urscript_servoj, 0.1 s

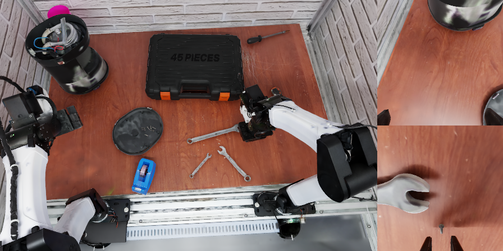R joints 20 92 50 -47 -1 9, 236 -220 29, -1 1 -100, 17 -98 -1, 18. L joints 21 61 48 -42 1 0, 268 404 165, 53 18 -83, 34 -94 1, 94. Camera -21 19 856, 35 -2 -94, -4 -100 1
servoj([0.3454, 1.6103, 0.8665, -0.8245, -0.0107, 0.1653]) # right
rq_move(205) # right
servoj([0.3738, 1.0723, 0.8448, -0.7390, 0.0194, 0.0016]) # left
rq_move(0) # left

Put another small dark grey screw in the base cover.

servoj([0.3407, 1.6496, 0.8474, -0.7641, -0.0091, 0.1659]) # right
rq_move(203) # right
